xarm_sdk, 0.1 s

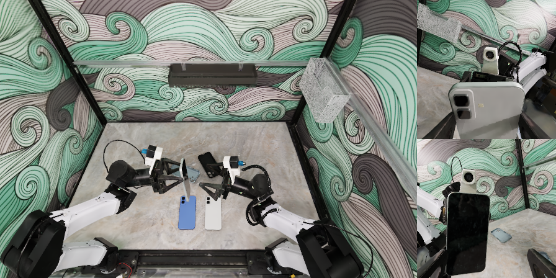R 228 -53 261, 28 95 14, 94 -23 -26, 92. L 221 35 287, 6 -99 12, -93 -1 36, 71. Camera -133 -63 885, 65 0 -76, 0 -100 0
right.set_servo_cartesian([227.8, -52.9, 260.6, -61.3, -72.6, -43.9])
right.set_gripper_position(838)
left.set_servo_cartesian([221.0, 34.5, 287.5, 71.9, -67.9, 20.1])
left.set_gripper_position(647)

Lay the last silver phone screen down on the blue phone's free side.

right.set_servo_cartesian([255.4, -42.1, 208.3, -109.9, -70.8, -3.2])
right.set_gripper_position(850)
left.set_servo_cartesian([222.0, 58.0, 259.5, 93.1, -55.1, 10.7])
left.set_gripper_position(535)
